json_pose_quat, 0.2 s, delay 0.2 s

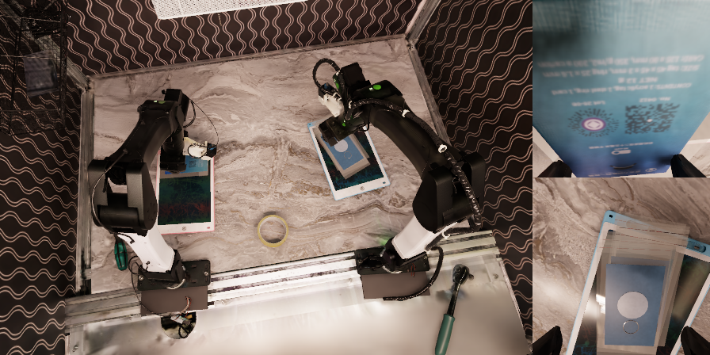R 362 -182 117, 20 8 -98, 50 -87 3, 88. L 326 295 60, -8 22 -97, -100 2 9, 75. Camera -25 36 918, 31 -1 -95, -7 -100 -2
{"right": {"position": [0.362, -0.182, 0.117], "rotation": [0.011, -0.960, -0.259, -0.108], "gripper": 0.088}, "left": {"position": [0.326, 0.295, 0.060], "rotation": [0.048, -0.691, 0.713, 0.107], "gripper": 0.075}}

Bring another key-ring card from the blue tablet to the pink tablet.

{"right": {"position": [0.341, -0.208, 0.086], "rotation": [-0.001, -0.970, -0.243, -0.010], "gripper": 0.089}, "left": {"position": [0.326, 0.304, 0.061], "rotation": [0.060, -0.690, 0.712, 0.113], "gripper": 0.065}}
